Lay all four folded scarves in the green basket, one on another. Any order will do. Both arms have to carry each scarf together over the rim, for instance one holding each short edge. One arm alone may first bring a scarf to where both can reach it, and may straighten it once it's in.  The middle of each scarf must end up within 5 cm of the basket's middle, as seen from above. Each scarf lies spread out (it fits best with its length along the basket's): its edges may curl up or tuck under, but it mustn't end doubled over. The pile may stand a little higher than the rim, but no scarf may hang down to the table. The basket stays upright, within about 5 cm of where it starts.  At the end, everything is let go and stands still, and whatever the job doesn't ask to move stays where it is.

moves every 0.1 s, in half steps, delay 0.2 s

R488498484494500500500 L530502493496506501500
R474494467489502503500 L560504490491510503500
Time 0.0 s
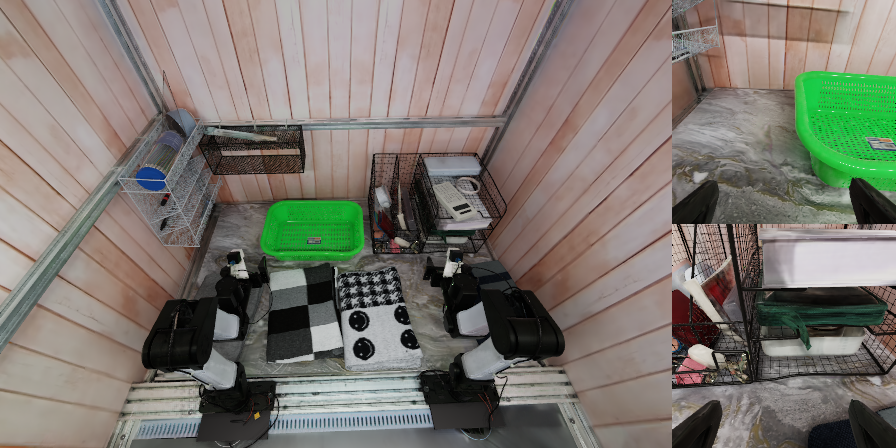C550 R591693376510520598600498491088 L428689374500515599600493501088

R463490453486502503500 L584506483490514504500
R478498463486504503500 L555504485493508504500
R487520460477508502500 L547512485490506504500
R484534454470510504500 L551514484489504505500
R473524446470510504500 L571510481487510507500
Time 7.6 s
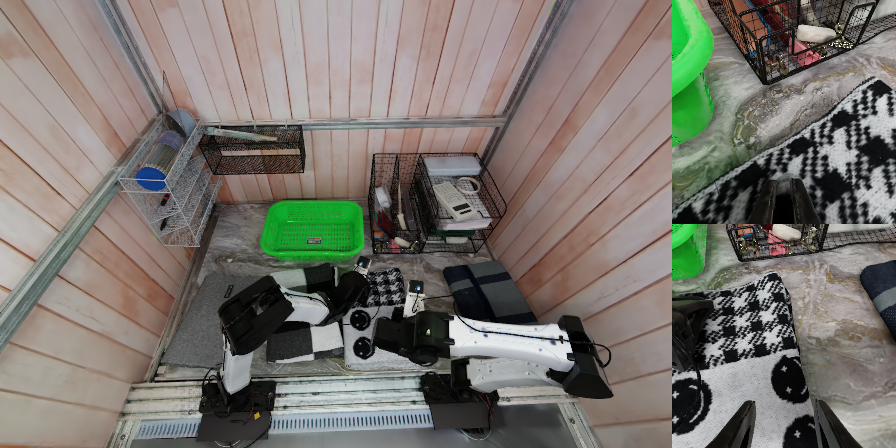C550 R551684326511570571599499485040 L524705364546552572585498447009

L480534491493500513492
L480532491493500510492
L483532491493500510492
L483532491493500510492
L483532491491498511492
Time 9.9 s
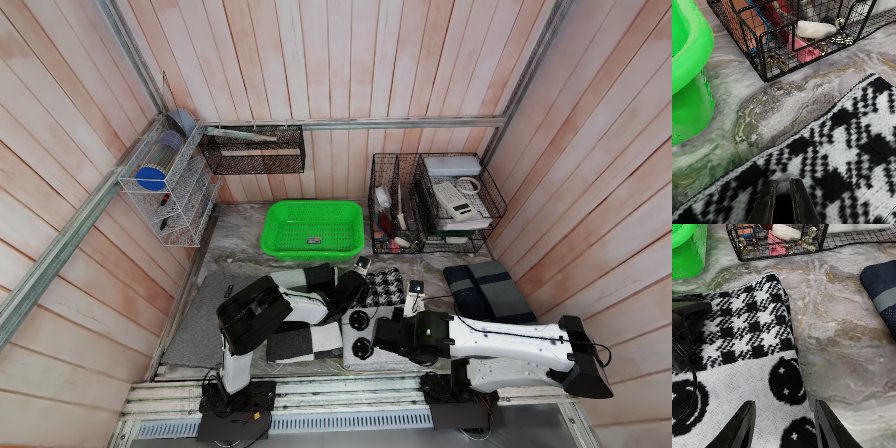C550 R551684326511570571599499485040 L523705363544556570585500447009

R506508500 L521418513507460490492
R508524500500496500500 L498420513513454485492
R507536502 L480426514516454482492
R504538501500496500500 L463438516516458482492
R499532504 L464434515516464482492
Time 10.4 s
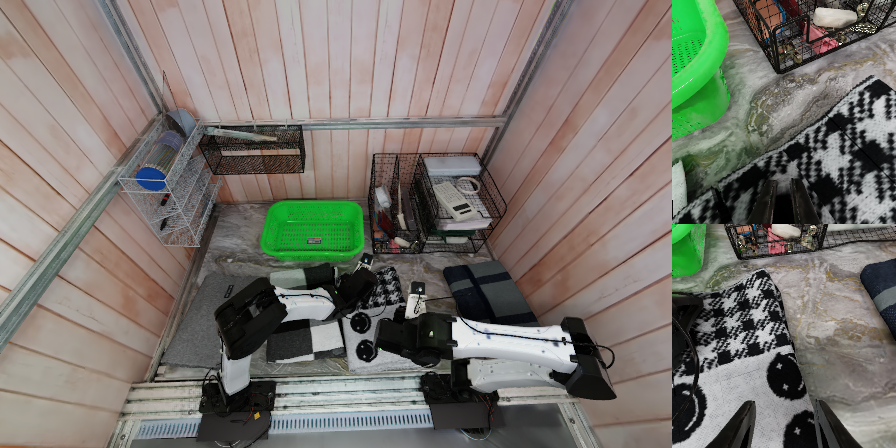C550 R552687325511570571599499486040 L522703362529562573591505459009

R496526504500496503500 L477428517519466479492
R496522504 L488422517517468478492
R496520504 L497424517520472478492
R499520504 L503422517520474478492
R499520504 L508420520520474478492
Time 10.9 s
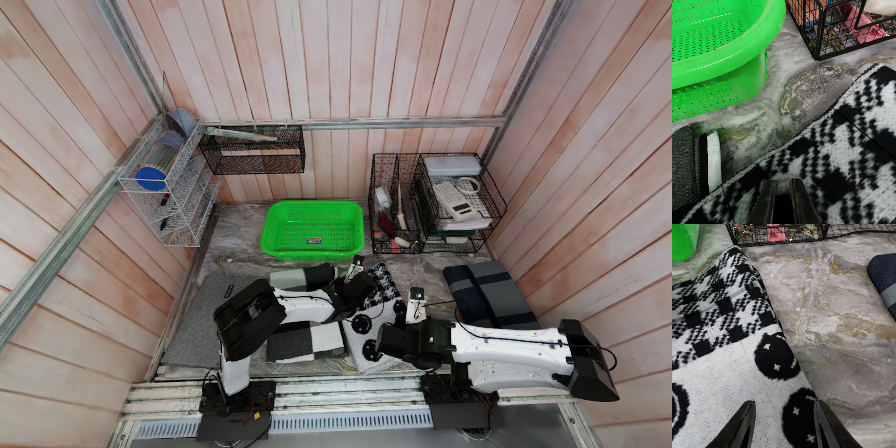C550 R553692325509569571599498489040 L514704362517563576596508473009

R500520503 L508420520520474478492
R497518503499498504500 L510420521520476478492
R497512503 L512424521520480478492
R497506503 L515426521522482479492
R496504501 L518426522522486479492
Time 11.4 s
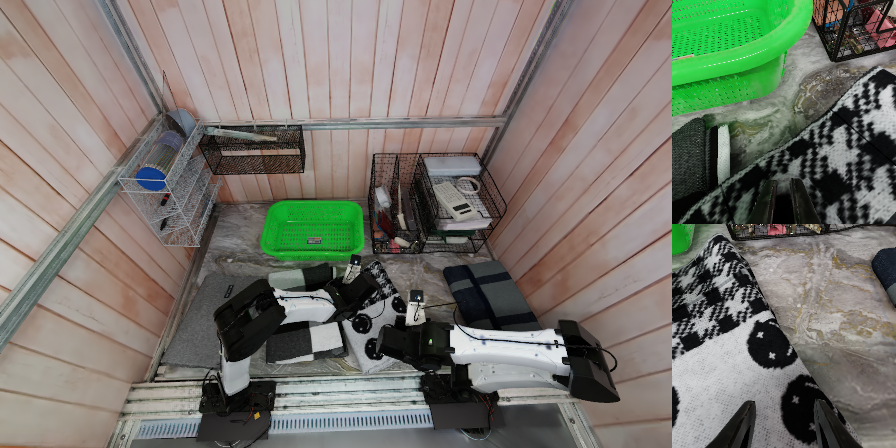C550 R554696326508569572599499490040 L512703362511562578598508480009

R497504500 L519426520522486479492
R499504501 L519428520522488479492
R499504501 L518434519517490481492
R499504499 L515444516514492483492
R499504499 L513454513512496486492
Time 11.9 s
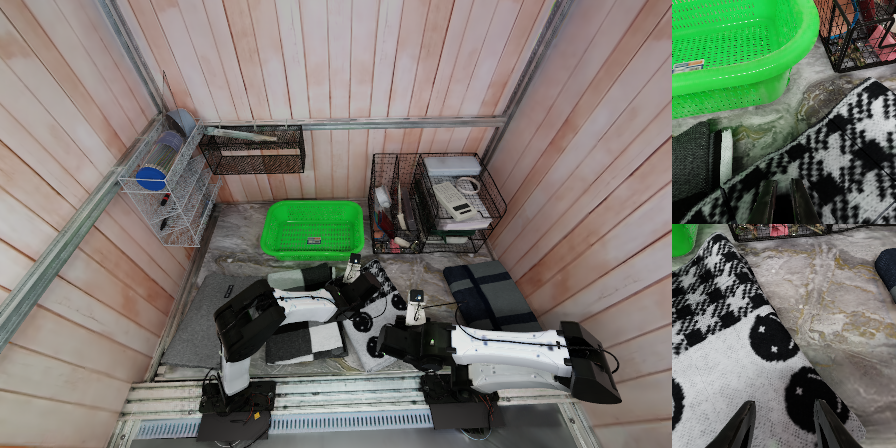C550 R553695326508569572599500490040 L513700363509559581599506485009

R499504499 L511466509509498489492
L510480504506500492492
L507490502
L506496500
hold
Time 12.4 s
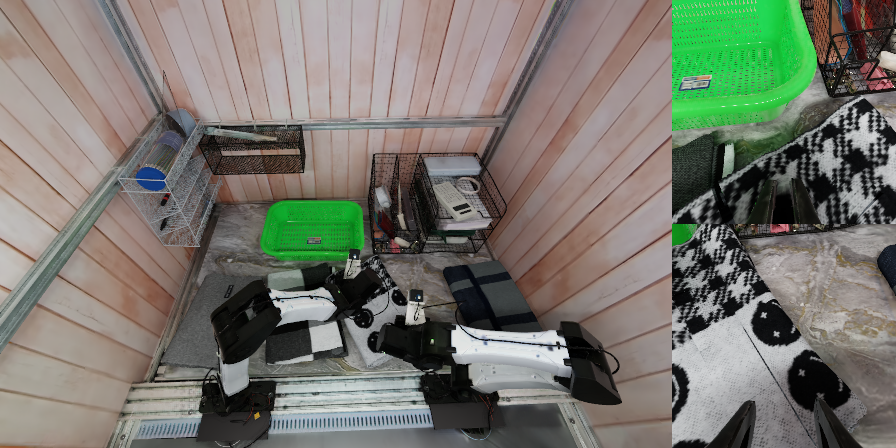C550 R553696326507570571600500490040 L514695365510554584599501488009

hold
hold
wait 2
R492524497500506497500
R485542493500510497500
R479552493500514500500
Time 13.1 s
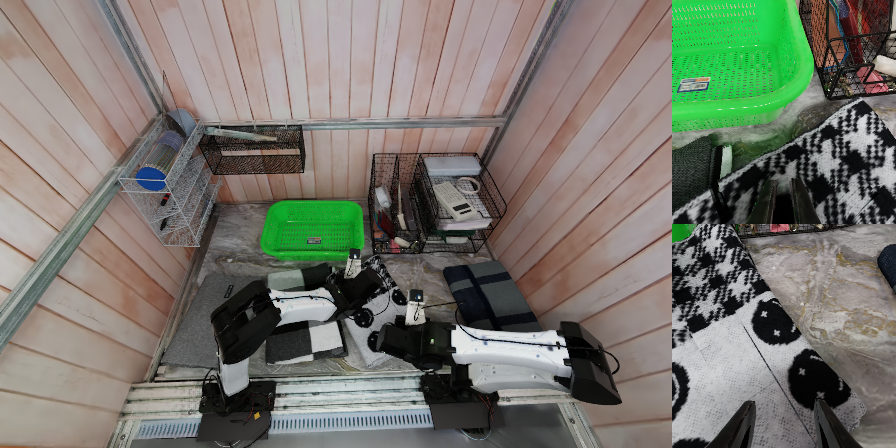C550 R553696326508570571599500490040 L514694365510553584599500488009

R480540494503512506500
R483526497507510513500
R486520497507506513500
R492522497506504509500
R494518500504502507500
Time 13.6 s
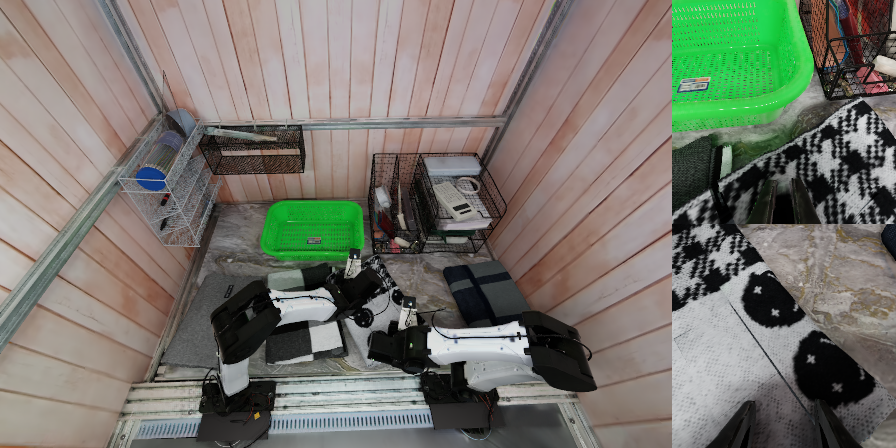C550 R551706325514571569599496484040 L514694365510553584599500488009

R496518496499502504500 L501498496
R497520489491500503500 L503494492
R499524484487500501500 L504490487
R500526483484500501500 L506488483
R499526482484500501500 L505492485
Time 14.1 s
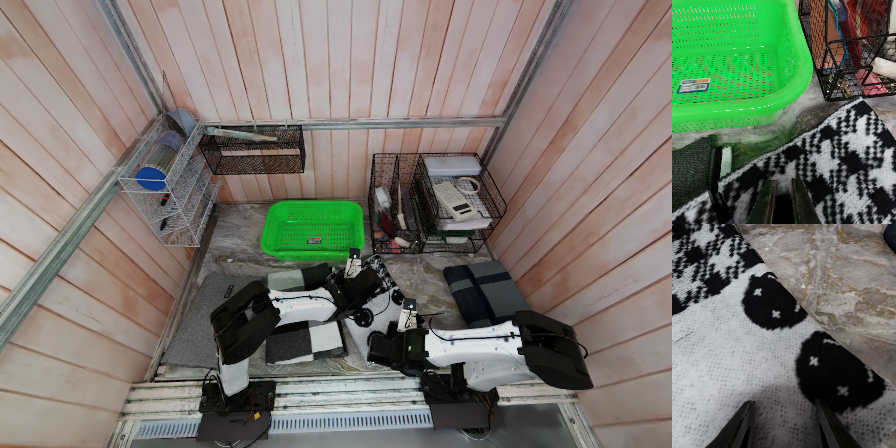C550 R551706325513568572599499483040 L515693365511553584599499488009

R499526482486498500461 L503500486496502504492
R499526482486498500461 L500508489494502506492
R502526482484498498483 L500510489494502506492
R503524480484500498492 L502510490494502506492
R503524480484500498492 L502510490496502504492
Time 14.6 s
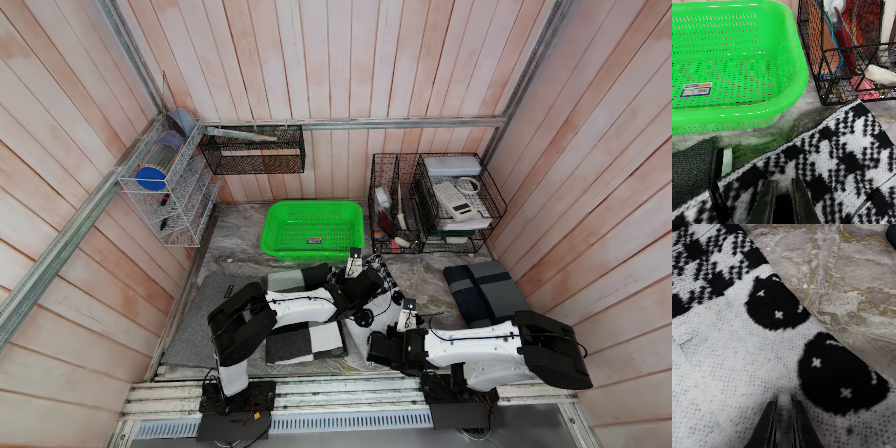C550 R550706326513568572599500483009 L515691364511552585599499488009

R503524480484500498492 L502510490496502504492
R503524480484498498492 L502512490
R503524480484498498492 L503512492
R503524480484498498492 L504510493
R503524480484500498492 L504508496
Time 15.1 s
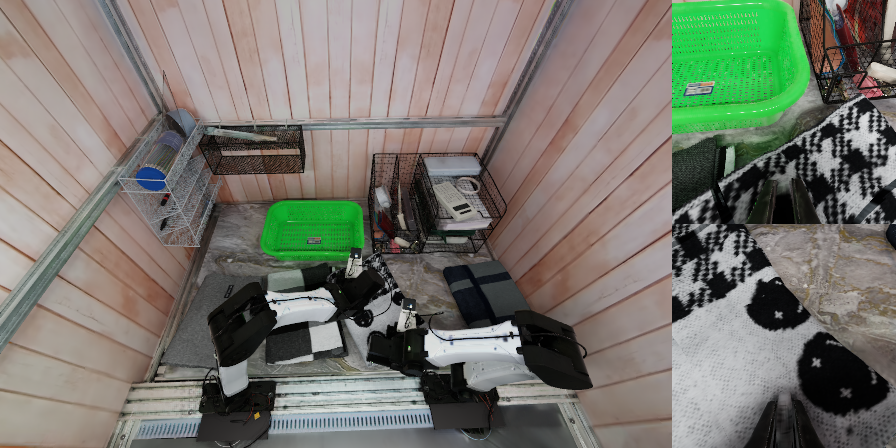C550 R550707326513568572599500483009 L515691364509552585599501489009

R503524480484500498493 L504508496
R502522482484500498493 L504508496
R505522482484498498493 L504508496
R502522482484498498493 L503508497
R502522482486500500493 L501506499
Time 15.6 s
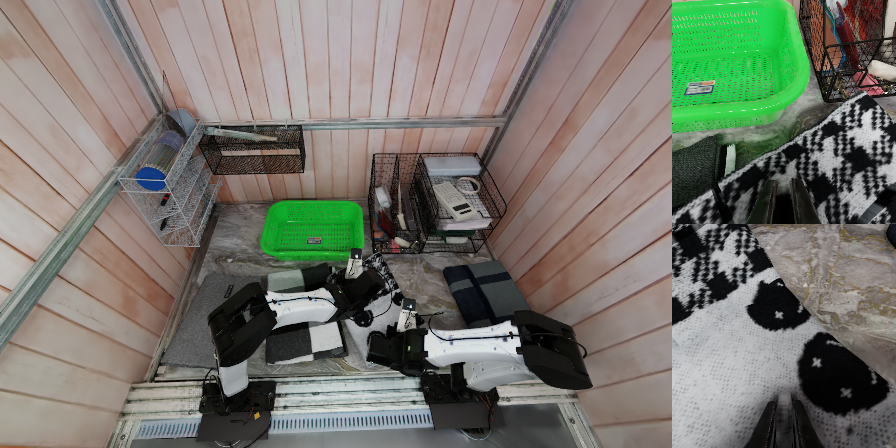C550 R550707325513568572599499483009 L515691363509553584599501488009

R502522482486500500493 L501506499
R502522482486500500493 L501506499
R502522482486500500493 L501506499
R502522482486500500493 L500506500
R502522482486500500493 L500506500
R503522483486500500493 L500504500
R502522482486500500493 L500504500
R502522482486500500493 L500504500
R503522483486500500493
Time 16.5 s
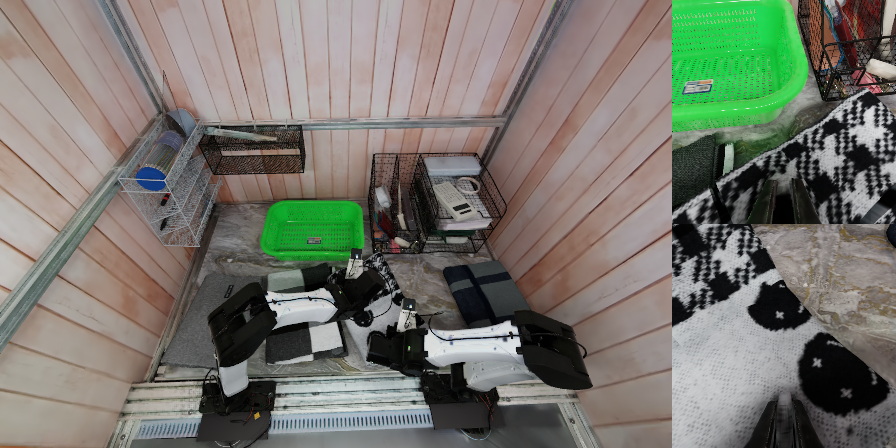C550 R550707325513569572599499483009 L515691363510553584599501488009

R503522483486500500493
R503522483486500500493
R503522483486500500493
R502522482486500500493
R503522483486500500493
R502522482486500500493
R503522483486500500493
R505488485487498498493 L497478500
R503454486489496500493 L497454500
R503420494492494500493 L494430500
R500392506499492501492 L491404503
R498370518506490500492 L483378505506496494492
R502356526511486497492 L474360511507492493492
R507348533511480495492 L459348518510482496492
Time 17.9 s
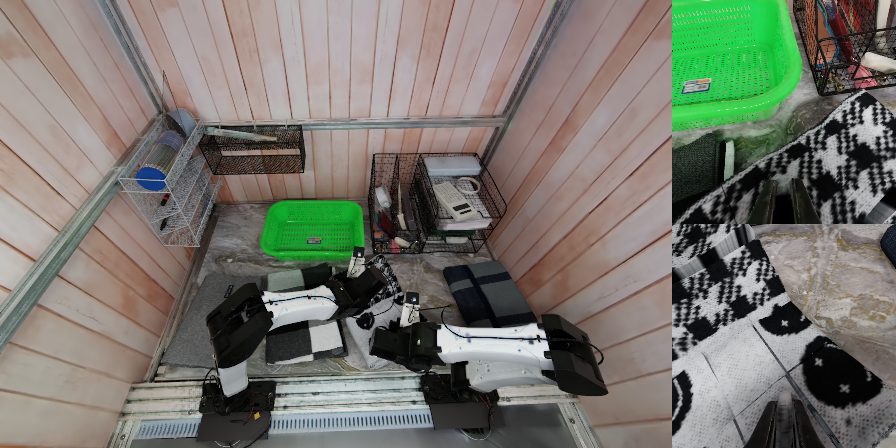C550 R549694325508572569599503485009 L516687361512558581599502484009

R509344538513474493492 L446346522510472496492
R500350558514466495492 L422356528508462500492
R487360571514458497492 L398368538508452503492
R475396569513458499492 L388398542510452507492
R461422557513460502492 L390428542511456509492
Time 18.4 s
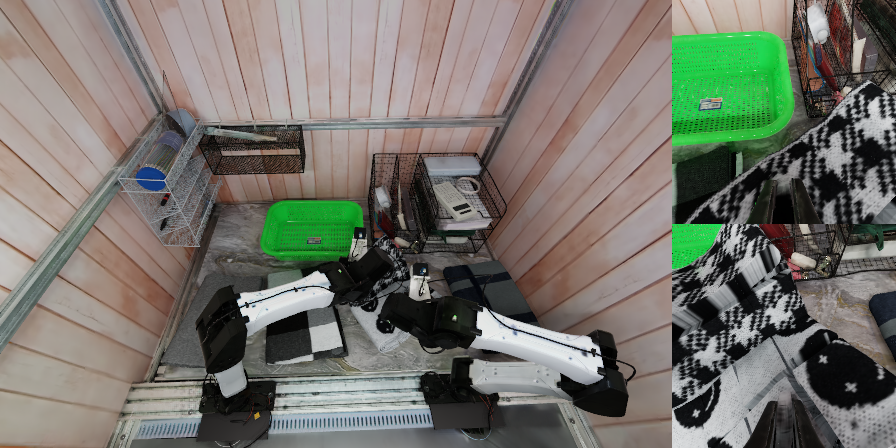C550 R551668335500569573600504496009 L516664363509557581600497491009

R454444544511464503493 L403454535508464511492
R455448537513472507493 L419460531510470510492
R460446536514478512493 L432452533513472507492
R465444533514484514492 L437454533514474506492
R468442531514486514492 L441456532514476506492
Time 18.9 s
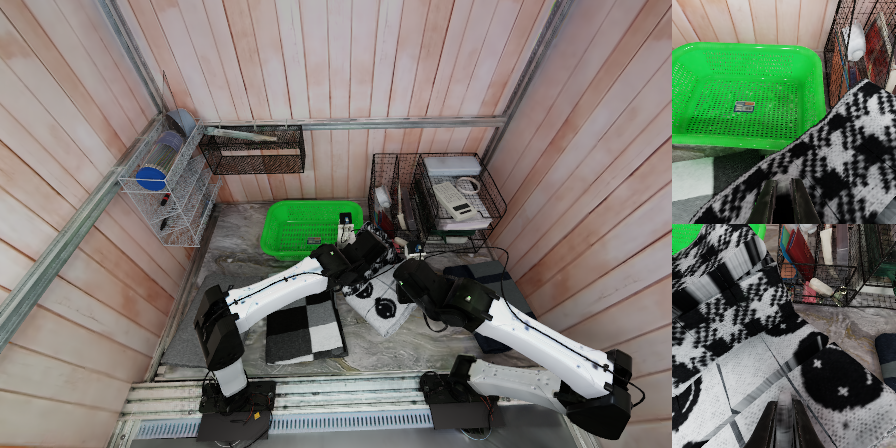C550 R548663342490569571599500513009 L506659367497559581600498505009

R470444529514488514492 L443460530513478507492
R470444529515490516492 L444458532513478507492
R471444528515490516492 L447458532514478506492
R474446525515492516492 L450458529515480507492
R476446521515494516492 L453462526515480507492
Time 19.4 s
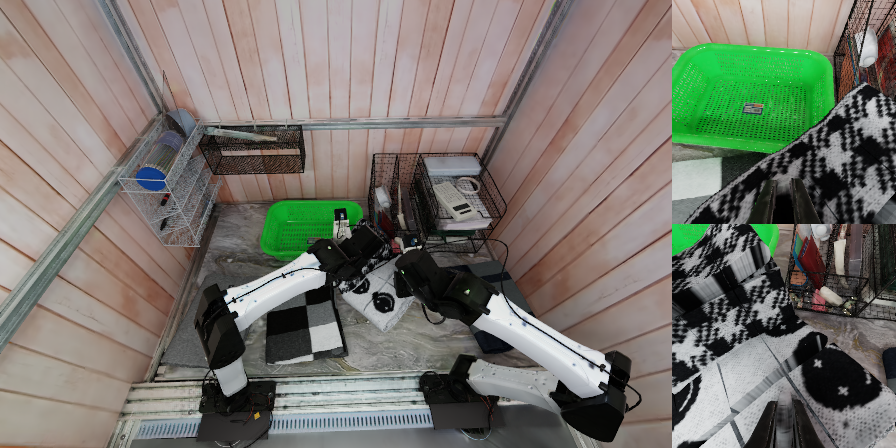C550 R546662346486569571598501518009 L503657368493559580600498509009

R477448517514494514492 L454462525515482507492
R479450515514496514492 L456462523514482506492
R481450515514498514492 L457462525514484506492
R481450515514498514492 L457462525514484506492
R484456512513498513492 L461464521514484506492
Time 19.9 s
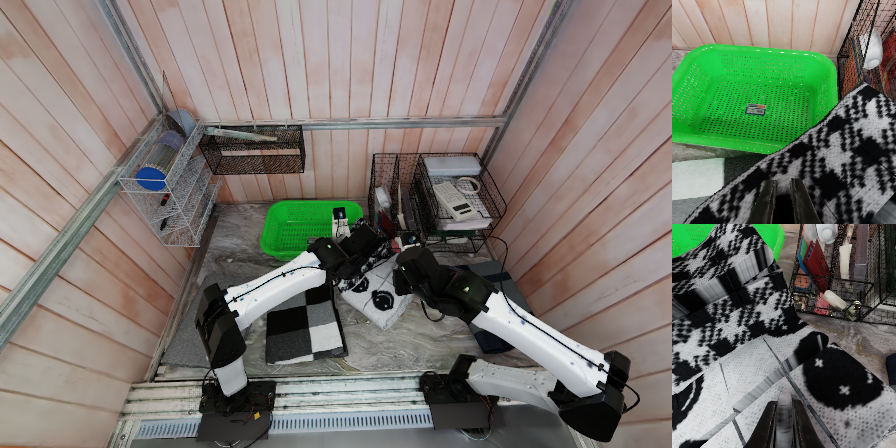C550 R545661347484569571598502520009 L502657369492559580599499511009

R489472508510498510492 L473472512511488506492
R494488503504500504492 L483480505510494504492
R497496500 L489490503506496503492
R501498499 L494494500
L497496500
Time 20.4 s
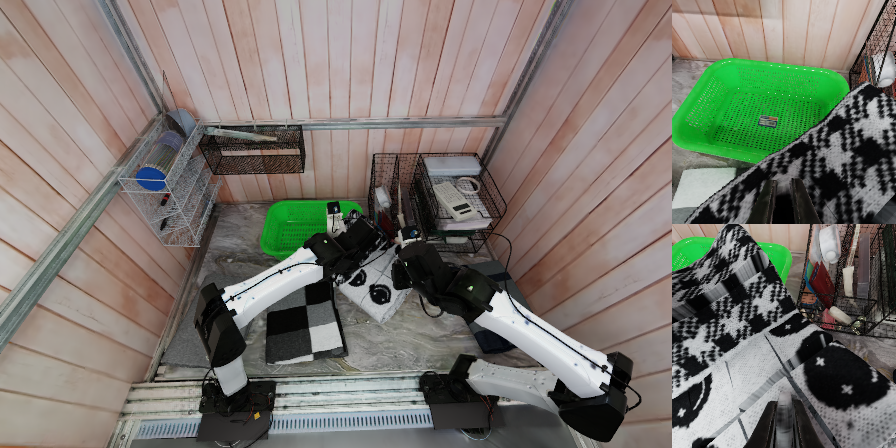C550 R542655349480564574598506521009 L498653372485554583598501518009

hold
hold
hold
R488492525501494504492 L480496514499494499492
R475486552503486506492 L461492529499486499492
R462482576506478506492 L446486541499480499492
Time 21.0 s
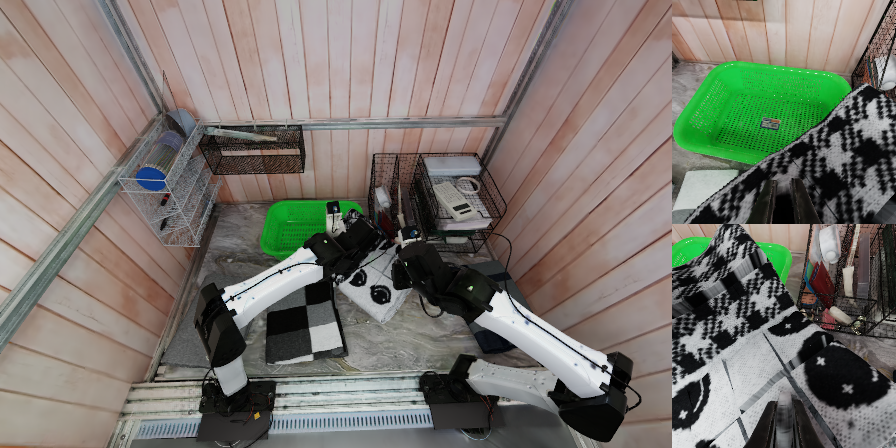C550 R542655349479564574597506522009 L497653372484553583598501518009

R462488562504480504492 L461488529499484499492
R455490560504476504492 L467498529499486501492
R452488563506474506492 L464512532496484504492
R449488580506472506492 L455516543494480503492
R459490562507478504492 L467514535494484503492
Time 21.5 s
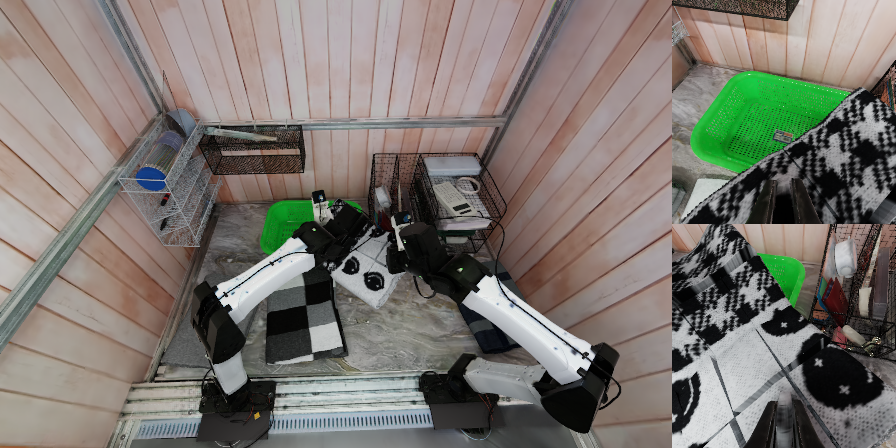C550 R537653361471563572595509531009 L488648379476552582596498529009

R455490560507476507492 L467512532494484503492
R454490561507476507492 L465512533496484504492
R449488580507474507492 L457512542496480504492
R458492563507480507492 L464514532496484504492
R456494561507478507492 L466516531494484503492
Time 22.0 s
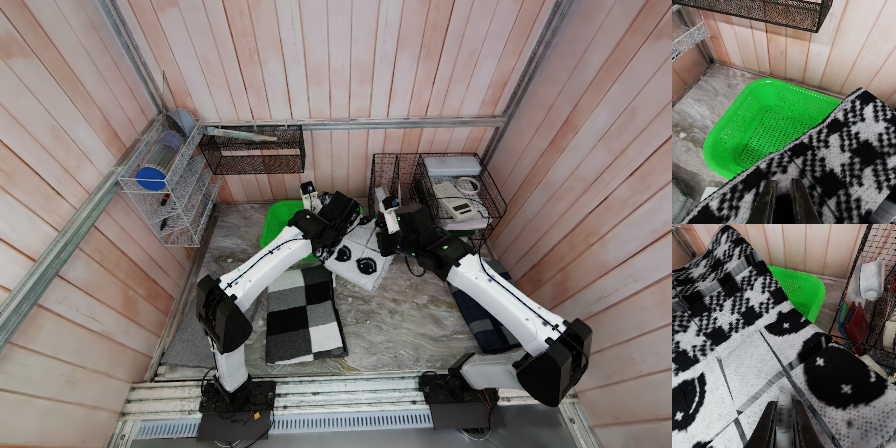C550 R530652375461560569590511541009 L479648387466552578591498541009

R455492563506476509492 L466516531494484503492
R449490580507472510492 L458514540496480501492
R461494563507478507492 L468518531494484503492
R461502560507476507492 L470524526494484503492
R458502560506474509492 L470528526493482504492
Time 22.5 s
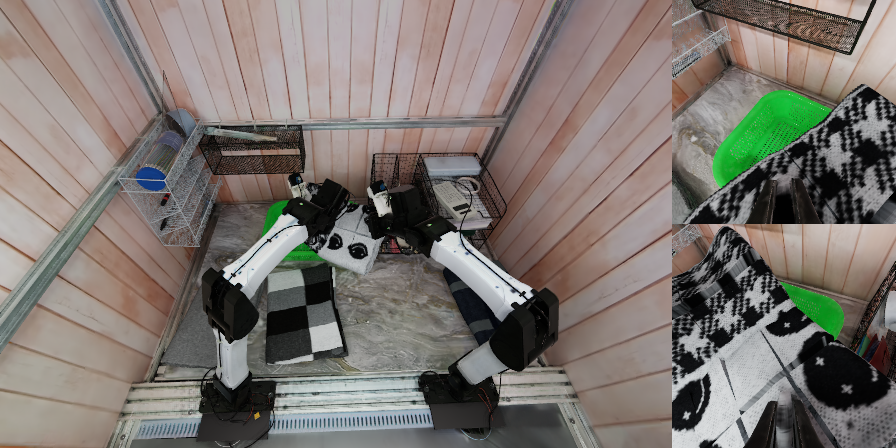C550 R523652388451558565585514551009 L470647394457552574586498551009

R451504578505472511492 L461528535494478503492
R462506562506478509492 L470528526494482503492
R462512559506476509492 L468536522493482504492
R459514559504474510492 L470540521493480504492
R453516573505470511492 L464542529494476503492
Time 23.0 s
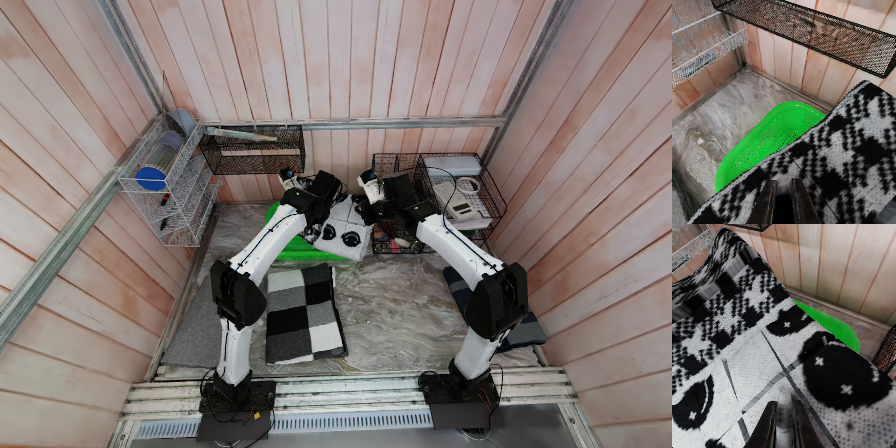C550 R516654399442555559578516561009 L464649400449552569580498560009

R453528578504470510492 L460550530494474503492
R452536574503468511492 L460556528491474503492
R464526549501474510492 L471546514491480503492
R468524539500478508492 L479544510491482503492
R471522536500478508492 L479544507490484504492
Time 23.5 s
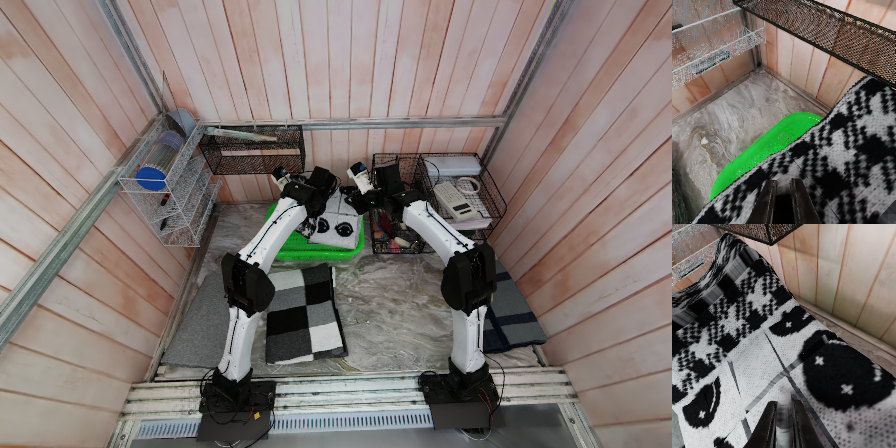C550 R508659415431551551567519572009 L456654407440552561570497572009

R468522545500478508492 L476546512493482504492
R471532548500478508492 L473554512490482504492
R480564525496482504492 L482578501487486504492
R489588503494486503492 L490596490487492504492
R493602493493490496492 L496612484487496504492
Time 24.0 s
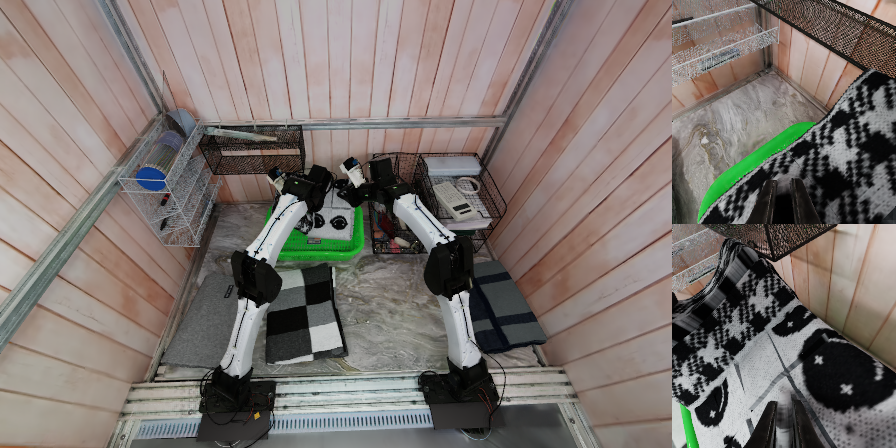C550 R502662423424547545559519579009 L452658411434551555562496578009

R493604496497494489492 L502596490
R491568503503496489492 L507550502510498493492
R489568508506496483492 L507536504514498492492
R489582508505498476492 L506536503511500492492
R487592504500498472492 L503546497507500496492
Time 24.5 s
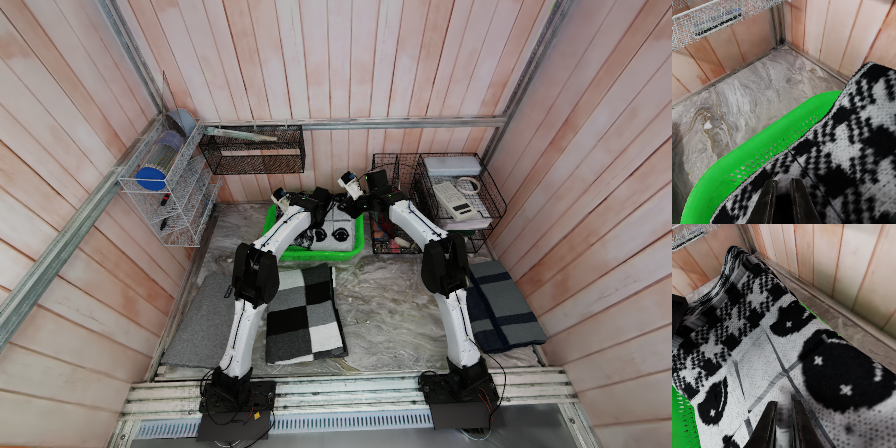C550 R503676422427554541558518580009 L451679409431553550561505579009

R489590503499498470492 L501548499
R493578501499498473492 L501544499
R497568500499498476492 L501536499
R500560500498498480492 L500530497
R500558497496498484492 L500526497
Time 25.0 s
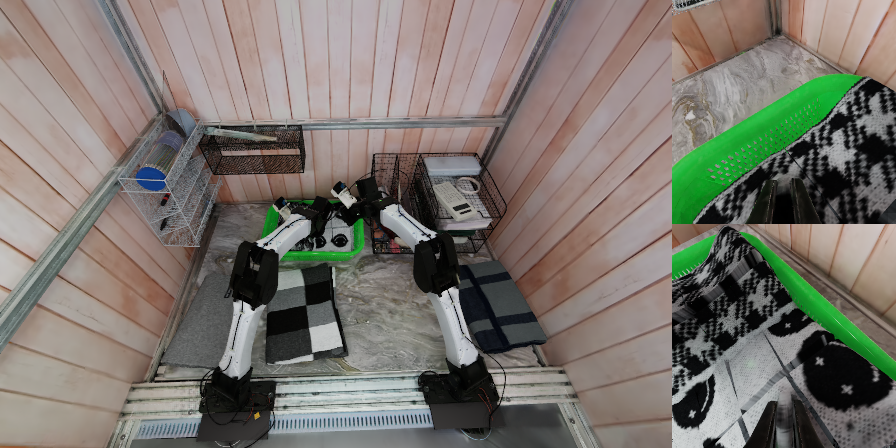C550 R501689422436564542560507580009 L451689408432553551561502579009

R500558494495498486492 L499524496
R499556493495496489492 L497524494
R499558493493496490492 L496526493
R497560491492496491492 L499528493
R497562491492496491492 L500530492
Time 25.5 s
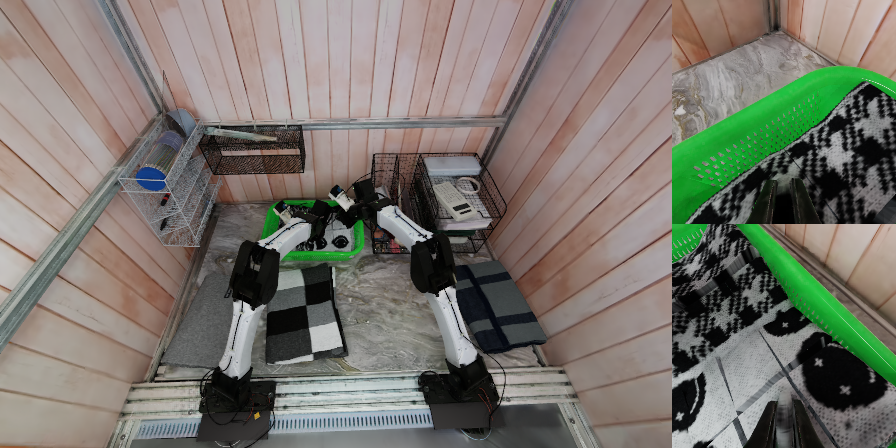C550 R501692423440567544560501580009 L450692409432552552561499580009

R497560491490498493492 L500528492
R497556491490498493492 L500526492494500500492
R496552490490498496492 L500524492493502498492
R497550489490498496492 L503522492492502500492
R497550489490498496492 L502522490492502500492
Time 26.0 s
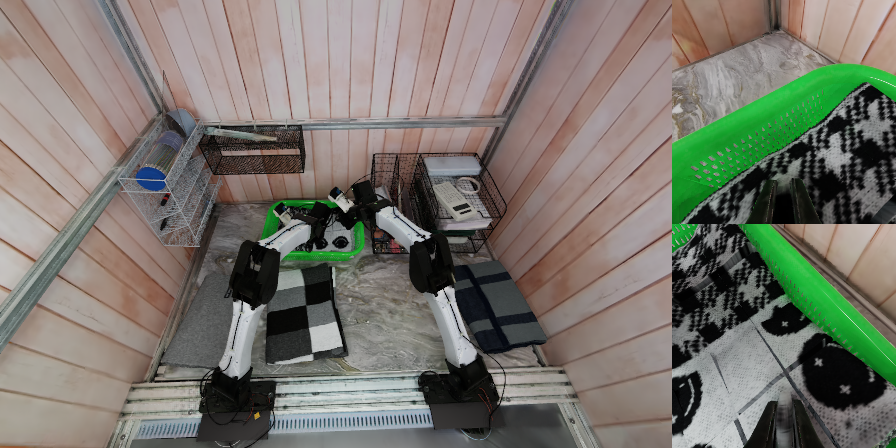C550 R501694423442568544560499580009 L450693409432551553560498580009

R497550489490498496492 L502520490492502500492
R497548489490498496492 L503520489492502500492
R499540490492498497492 L504520490492502500492
R500530489492498497492 L506516492492502500492
R500518489494498497492 L506514494493502498492
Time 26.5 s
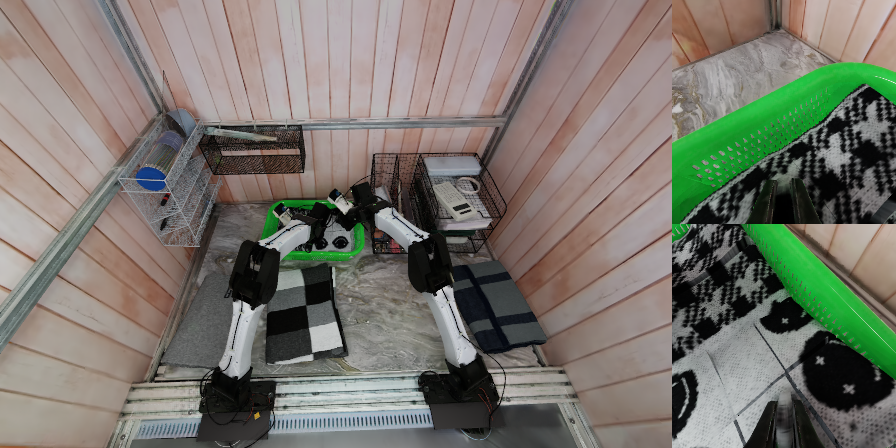C550 R501698423442569543560500580009 L450694409432551552560499580009

R502514490494498497492 L506514494494502500492
R502514490 L506512497
R502510493 L506512497
R502510493 L503512497
R502508493 L501510499
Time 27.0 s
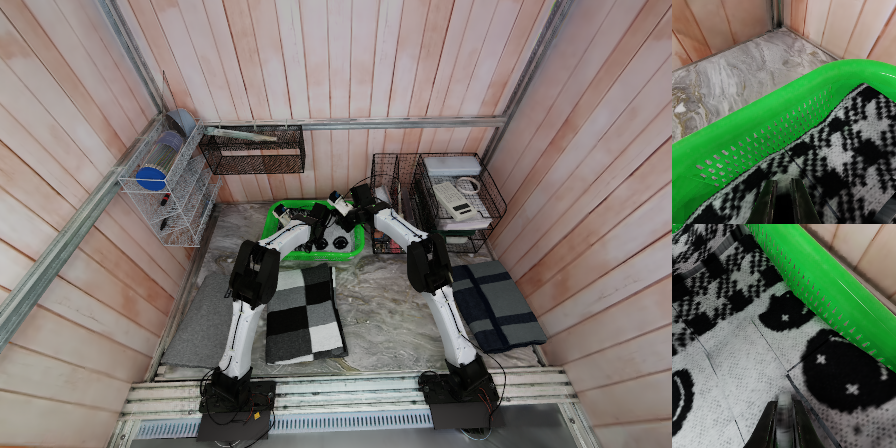C550 R501699423442570542559501580009 L449695408432552551560500580009

R500504494 L500508500
L500508500
L500506500
R500496500 L500504503
R500496500 L500502503
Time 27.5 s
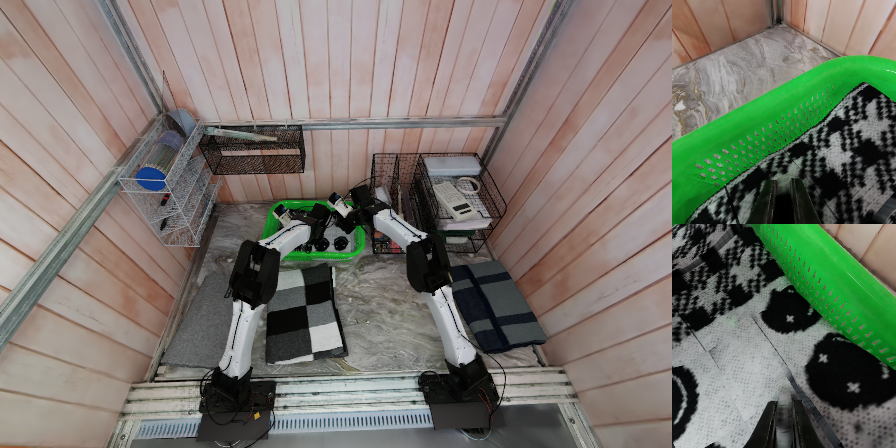C550 R501700422443572540559501581009 L449696408432553551560501580009

R500494500
R500494500
R499494501 L500496503
R499494501
R499494501
R499494501
R501496501501500501522 L501498501501500499522
R500496500501500501522 L501498501501500499522
R499496501501500501517 L501498501501500499517
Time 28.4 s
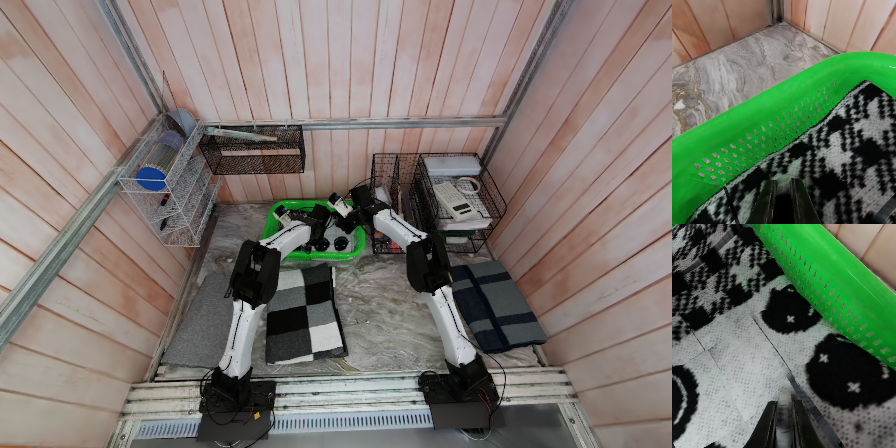C550 R501701422443572540559502581013 L450696408432553551560501580013

R503496503
R501494504
R501494504
R501458504 L499462499
R501422504 L500428497
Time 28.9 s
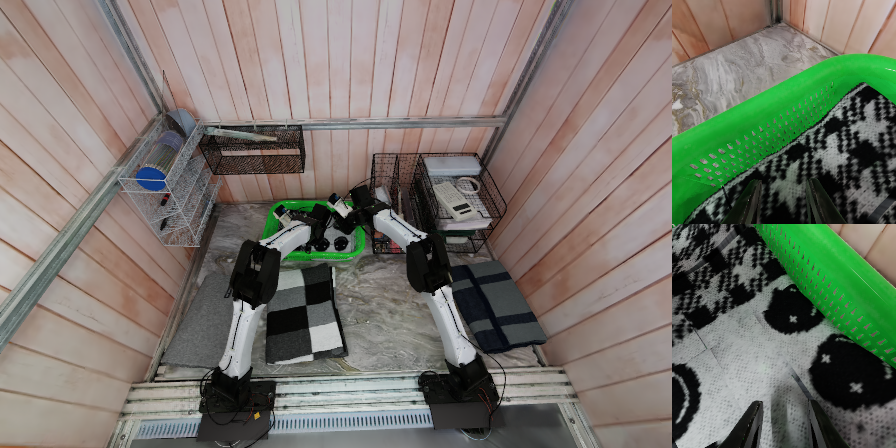C550 R500701421443572540558502581030 L450696408432553551560500580029

R509408483501508501500 L506416486499514499500
R516412462500516500500 L513420471499526499500
R527446433494524497500 L518442452494540500500
R527448424497530497500 L532452455497550497500
R524444430503534500500 L540462464500556494500
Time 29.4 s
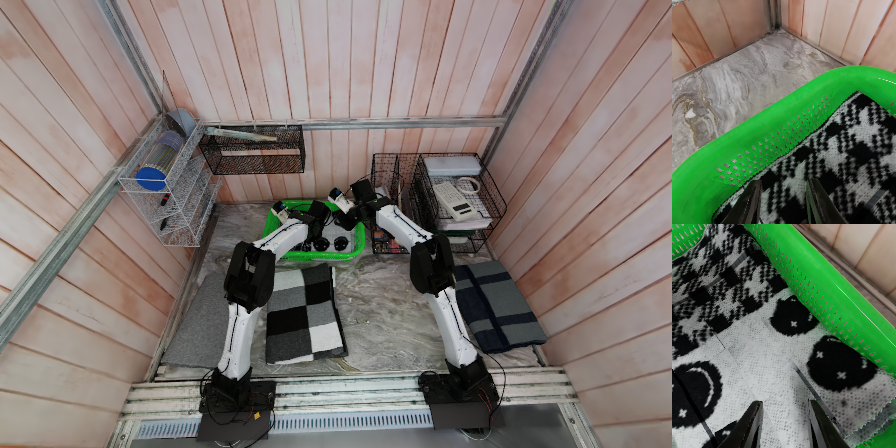C550 R503693416446574539562504579030 L449689403436554554566505575029

R524440441506536503500 L544470471503558494500
R528440448508538503500 L546470473504560493500
R531446448507540504500 L549468473504562493500
R531452445507540504500 L550466474504562493500
R529452444506540503500 L551464473504562493500
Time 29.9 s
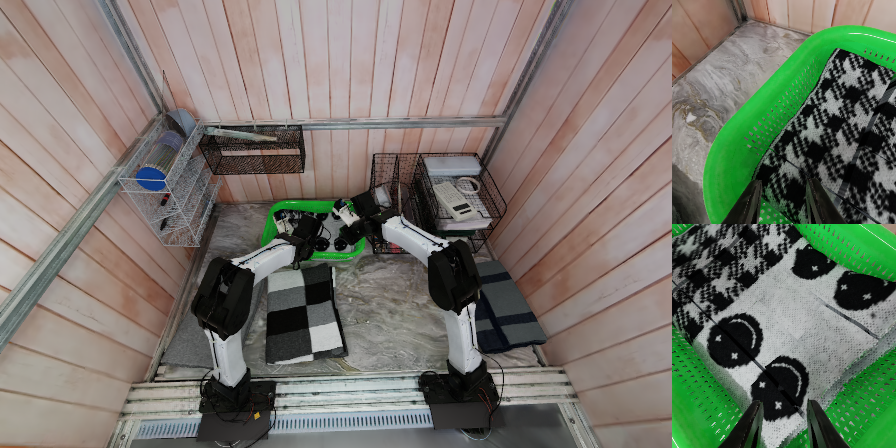C550 R508690398456578544574504567030 L453689392456559567587508549029

R529454444506540503506 L551470470504562493506
R531458443506542503506 L553474466504562493506
R536464440504542501507 L552476464503564494507
R538466438504542501505 L553476463503564494500
R539470437501542501506 L552478461504564493505
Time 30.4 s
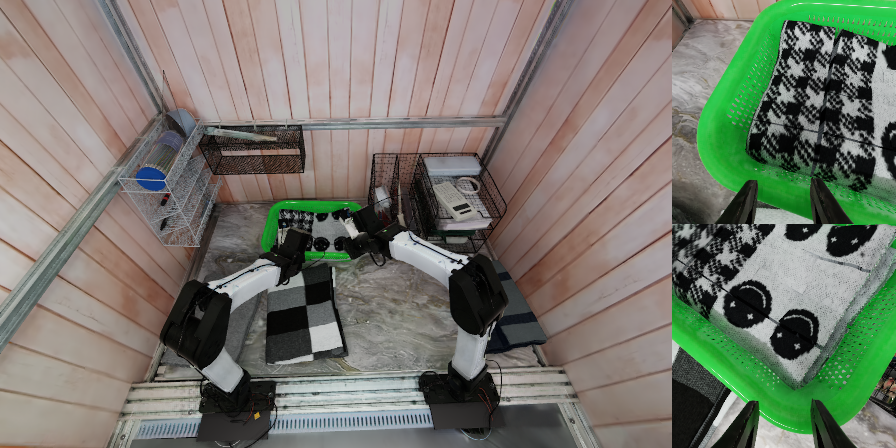C550 R513686382466580550585504552037 L458689383482564575598507517036

R542474434500542500500 L550480460504564493500
R544478433500542500500 L549482458504564496500
R545484431499542499500 L545482460504562496500
R546486430499544499500 L543484458506562494500
R548488429500544497500 L542486454504562493500
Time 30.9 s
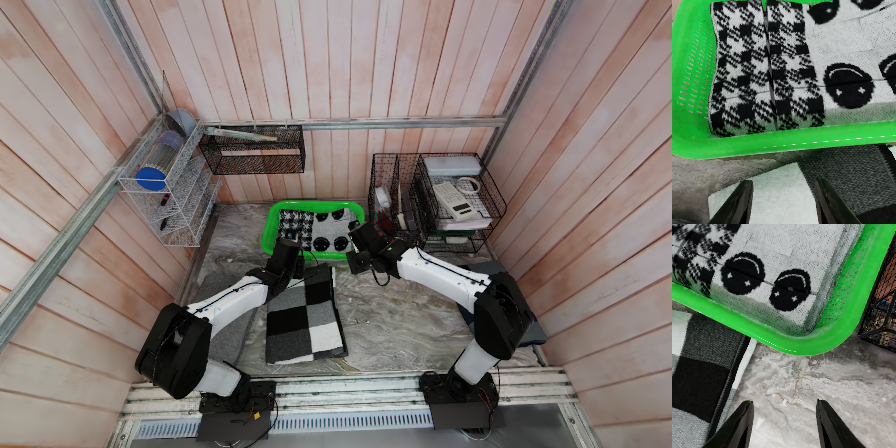C550 R517684367476581553593504535043 L465690372510568573598506481041

R549490427499544496500 L542488454503562494500
R552492427499544496500 L543490453503562494500
R554494429499546496500 L543494447503564494500
R556496429499546496500 L541502441501564496500
R558498427499544496500 L539502440501564496500
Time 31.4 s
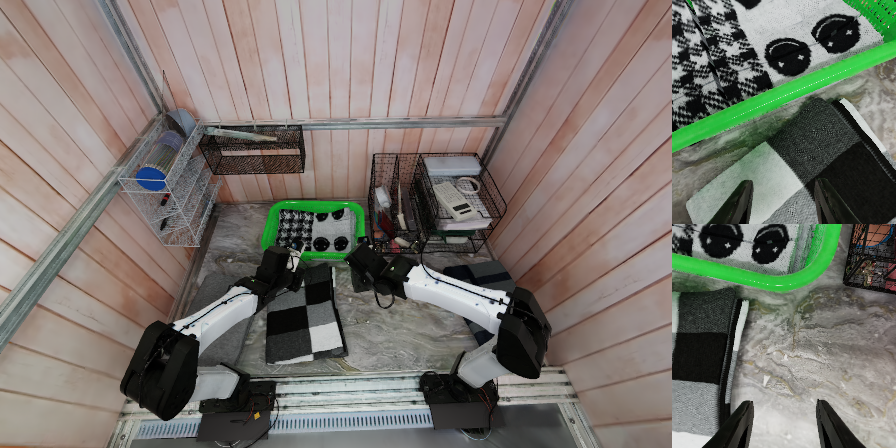C550 R522684351488584553599504517043 L470692364534570563587504450041

R558498427500544494500 L539502440500564494500
R559498426500544494500 L539502437500564494500
R558498427502546493500 L538504436500564494500
R561500428502546493500 L538504433500564494500
R562500429503546494500 L537506434500564494500
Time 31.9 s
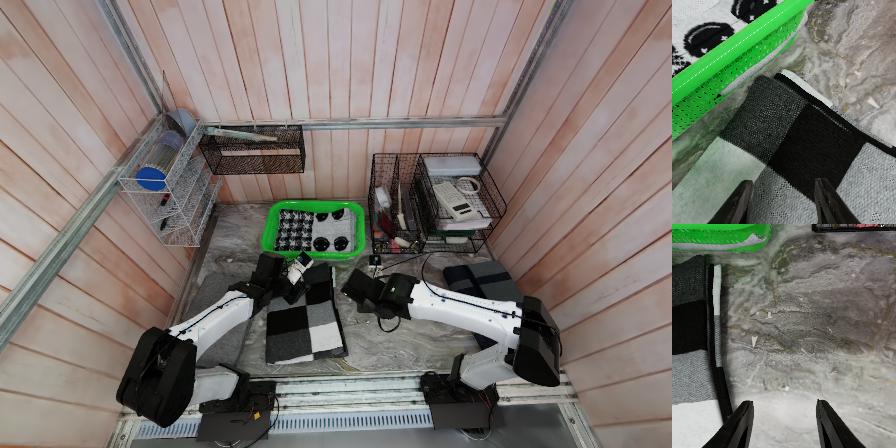C550 R527686335499586550600503497043 L476696353552573545564501424041

R562500435503544494500 L535510436500562494500
R559496443504540493500 L529510441497556494500
R555494456506534494500 L526506450497548494500
R546492475507526493500 L522498465500534492500
R541492482507522493500 L522490474503530492500
